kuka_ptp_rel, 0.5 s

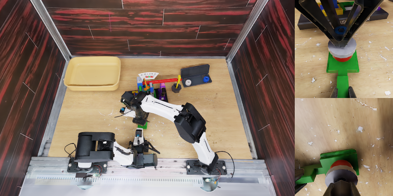R joints 55 122 97 -65 2 -19, 236 30 60, 4 -1 -100, 96 -27 4, 21. L joints -88 108 36 0 -66 -71, 165 35 24, 92 -8 -39, -9 -100 1, 14. Camera -137 -15 981, 49 2 -87, 2 -100 -1

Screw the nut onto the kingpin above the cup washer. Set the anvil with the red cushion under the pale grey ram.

R: PTP_REL {A1 -0.11, A2 -0.17, A3 -0.19, A4 0.15, A5 -0.29, A6 0.30}
R: GRIP(13.7)
L: GRIP(0.0)
